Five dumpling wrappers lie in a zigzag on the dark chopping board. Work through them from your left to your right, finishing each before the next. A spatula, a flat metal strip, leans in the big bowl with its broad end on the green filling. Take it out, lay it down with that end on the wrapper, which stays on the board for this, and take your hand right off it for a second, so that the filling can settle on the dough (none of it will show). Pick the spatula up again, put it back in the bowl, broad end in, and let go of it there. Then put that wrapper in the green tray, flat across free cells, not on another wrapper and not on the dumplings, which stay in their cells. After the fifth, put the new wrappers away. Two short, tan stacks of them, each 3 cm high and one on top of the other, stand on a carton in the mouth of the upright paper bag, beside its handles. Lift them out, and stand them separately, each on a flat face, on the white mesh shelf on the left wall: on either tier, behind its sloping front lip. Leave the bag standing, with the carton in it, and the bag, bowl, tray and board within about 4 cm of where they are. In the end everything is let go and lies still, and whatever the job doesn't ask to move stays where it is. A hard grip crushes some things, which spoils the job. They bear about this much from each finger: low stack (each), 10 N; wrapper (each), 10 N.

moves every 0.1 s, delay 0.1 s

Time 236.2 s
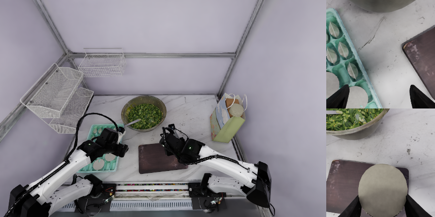C550 R508679332485577561597499526061 L436694336521588543591498459084

R477510508509505502500
R470516506509503501500
R478512506508504500500
R481514507509504502500
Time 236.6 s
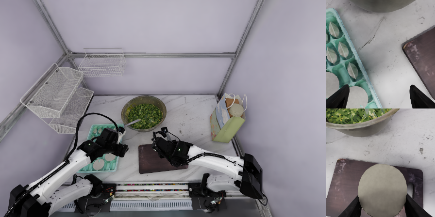C550 R499686331483578561596499528061 L436694336521588543591498459084

R482516508510505502500
R479524507509504501500
R481529506508504501500
R486525507509504502500
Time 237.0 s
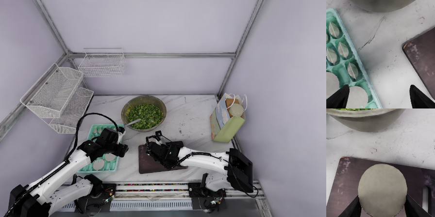C550 R492695331483578561596499529061 L436694336521588543591498459084

R490520508510505503500
R494510509510505503500
R496507509510505502500
R499506509509505502500
